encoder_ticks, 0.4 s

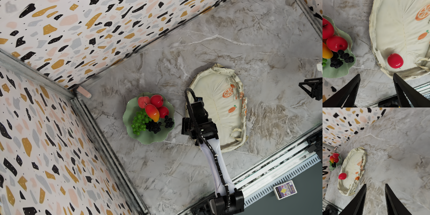R joints -4 49 38 -35 -24 20, 261 -260 172, 69 34 -64, -4 -86 -50, 38. L joints -15 100 86 -68 0 17, 342 216 143, 15 -6 -99, -53 -85 -3, 69. Camera 335 385 1430, 11 -7 -99, -50 -86 0
1998,2603,2480,1652,1779,2279,38,1877,3191,3031,1273,2053,2243,69

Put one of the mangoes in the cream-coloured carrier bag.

1998,2603,2480,1652,1779,2279,38,1985,3273,3174,1228,2088,2210,59
